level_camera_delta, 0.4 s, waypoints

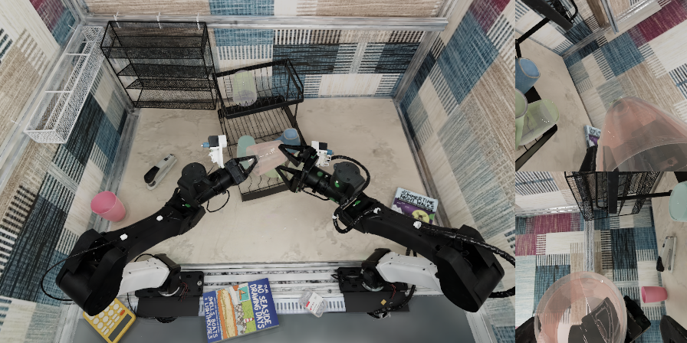R 55 654 429, -82 -3 57, -7 100 -5, 91. L -21 665 435, 81 -1 58, 29 -86 -42, 7. Camera 920, -1 86 51, 100 2 0

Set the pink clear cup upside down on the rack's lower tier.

R483484512505500503501 L502499498501501500493
